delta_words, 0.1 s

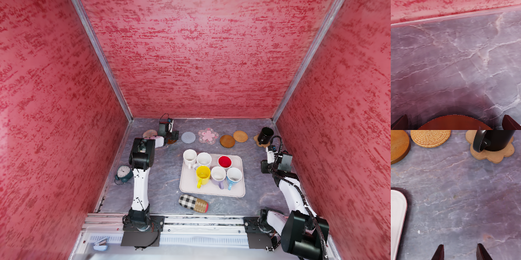R 399 817 438, 1 72 70, 100 0 -2, 32. L -180 908 744, 16 63 76, 98 0 -21, 93. Camera 928, 0 76 64, 100 0 0

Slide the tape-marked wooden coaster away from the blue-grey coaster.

R right 0 close 1 L left 19 down 9 near 33 tipnear 4 tipleft 1
